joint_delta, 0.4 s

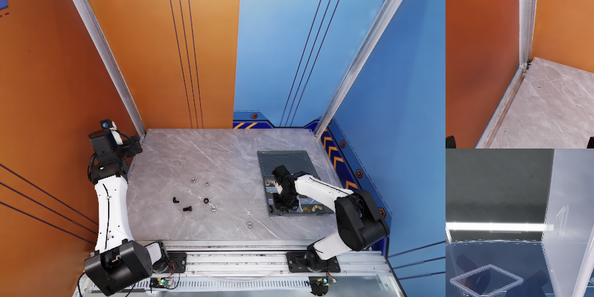R joints 21 90 49 -50 0 19, 221 -219 31, -1 -1 -100, 3 -100 1, 16. L joints 23 70 72 -27 1 1, 358 455 338, 84 34 -43, 38 -93 -1, 95. Camera -123 56 875, 65 0 -76, 0 -100 0

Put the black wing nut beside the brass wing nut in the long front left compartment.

R499499500500500498515
